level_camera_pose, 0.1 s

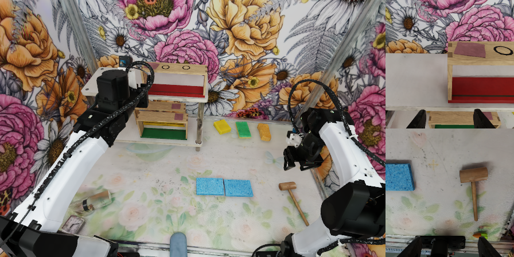R 399 590 380, 0 100 -1, 100 0 0, 60. L -171 360 537, 3 21 98, 100 1 -4, 50. Camera 790, 3 72 69, 100 -4 0
R600647345500600499600500500060 L457590384503521598600501496050

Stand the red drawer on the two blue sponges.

L457591386504519598600501496040
